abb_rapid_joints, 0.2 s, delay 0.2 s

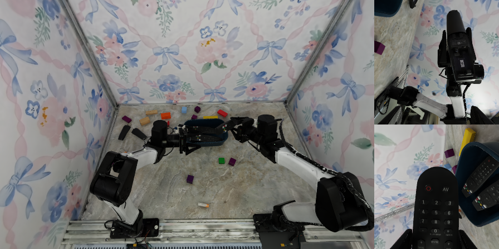R joints 15 77 45 10 -19 96, 389 -150 206, 77 53 -37, -43 0 -90, 44. L joints -21 97 47 36 64 -96, 315 18 197, 6 -99 -10, 32 -7 94, 76. Camera -118 68 882, 61 0 -80, -3 -100 -2
T_ROB_R: MoveAbsJ [14.7,77.2,45.3,9.8,-18.9,96.0], vmax, fine, tool0;
T_ROB_R: g_MoveTo 44.4;
T_ROB_L: MoveAbsJ [-21.5,97.0,47.3,36.2,63.9,-96.5], vmax, fine, tool0;
T_ROB_L: g_MoveTo 75.6;

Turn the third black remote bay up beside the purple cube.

T_ROB_R: MoveAbsJ [16.9,75.2,33.1,29.7,-16.9,98.9], vmax, fine, tool0;
T_ROB_R: g_MoveTo 0.0;
T_ROB_L: MoveAbsJ [-25.5,100.8,51.8,38.1,58.8,-98.9], vmax, fine, tool0;
T_ROB_L: g_MoveTo 76.1;
